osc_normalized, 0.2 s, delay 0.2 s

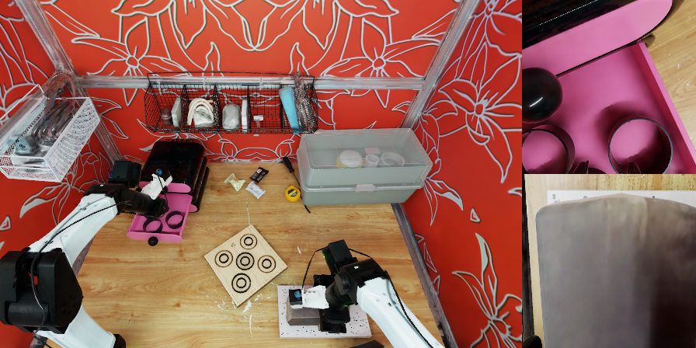R 138 -215 79, -3 27 -96, 100 3 -2, 91. L 416 265 148, 46 -22 -86, -45 -89 -2, 22. Camera -74 -65 877, 66 2 -75, 2 -100 -1

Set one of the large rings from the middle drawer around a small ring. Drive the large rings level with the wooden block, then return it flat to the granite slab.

[-0.003, -0.001, 0.003, 0.005, -0.005, -0.002, -1.00, 0.003, -0.003, -0.032, 0.001, 0.005, 0.002, 0.54]
